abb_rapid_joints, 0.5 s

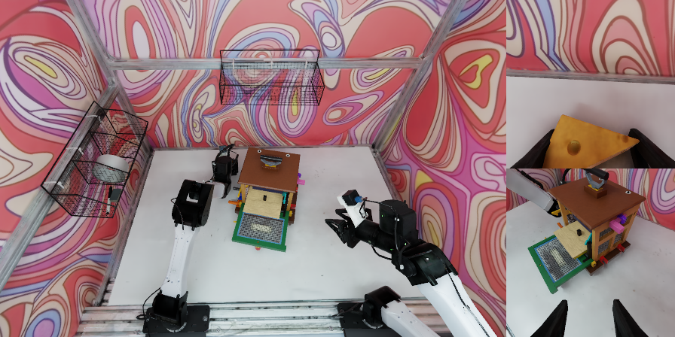R joints 19 39 46 -40 -17 -10, 218 -177 259, 66 55 -51, 63 -78 -2, 43. L joints -15 148 95 31 -17 -7, 651 187 20, 93 7 -37, 8 -100 1, 67. Camera -119 63 905, 63 -1 -77, -2 -100 -1
T_ROB_R: MoveAbsJ [19.3,39.0,45.8,-40.2,-17.3,-10.5], vmax, fine, tool0;
T_ROB_R: g_MoveTo 43.2;
T_ROB_L: MoveAbsJ [-15.4,148.3,95.4,30.7,-16.6,-7.2], vmax, fine, tool0;
T_ROB_L: g_MoveTo 67.2;

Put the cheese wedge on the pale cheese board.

T_ROB_R: g_MoveTo 43.0;
T_ROB_L: MoveAbsJ [-15.4,141.7,95.2,24.4,-16.7,-7.3], vmax, fine, tool0;
T_ROB_L: g_MoveTo 62.9;
